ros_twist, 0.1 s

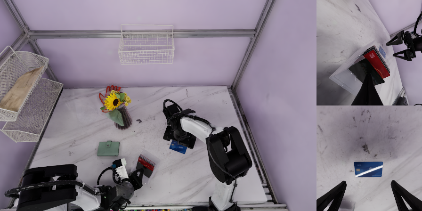R 315 -174 61, 12 -6 -99, -39 -92 1, 93. L 179 12 46, 77 -47 -42, 2 -64 76, 0. Camera -115 -65 882, 63 -1 -78, -2 -100 0

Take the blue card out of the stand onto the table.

right_twist: {linear: {x: -0.011, y: -0.001, z: -0.056}, angular: {x: -0.02, y: 0.04, z: 0.00}}
right_gripper: {position: 0.093}
left_twist: {linear: {x: 0.000, y: 0.000, z: 0.000}, angular: {x: 0.00, y: 0.00, z: 0.00}}
left_gripper: {position: 0.000}
